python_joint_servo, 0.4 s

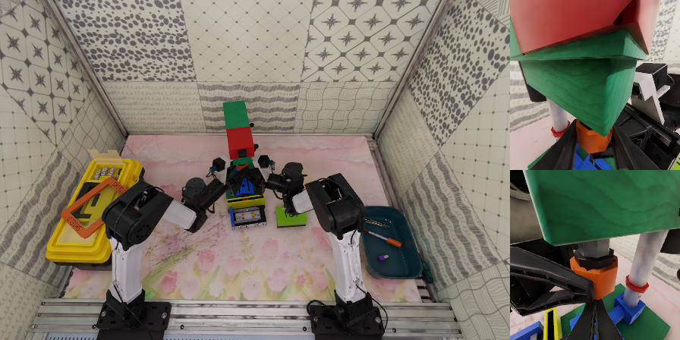R joints 21 127 60 67 -49 -1, 433 3 134, 34 94 -1, 94 -34 0, 2. L joints -31 119 48 79 12 0, 430 13 176, 74 -66 13, -67 -74 0, 41. Camera -120 -50 883, 60 2 -80, 2 -100 0
right.servo_j([0.373, 2.215, 1.052, 1.163, -0.850, -0.017])
right.gripper.move(0.002)
left.servo_j([-0.539, 2.080, 0.830, 1.371, 0.204, -0.004])
left.gripper.move(0.041)

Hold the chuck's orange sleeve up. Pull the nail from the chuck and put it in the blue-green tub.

right.gripper.move(0.000)
left.servo_j([-0.539, 2.021, 0.846, 1.373, 0.205, -0.008])
left.gripper.move(0.000)
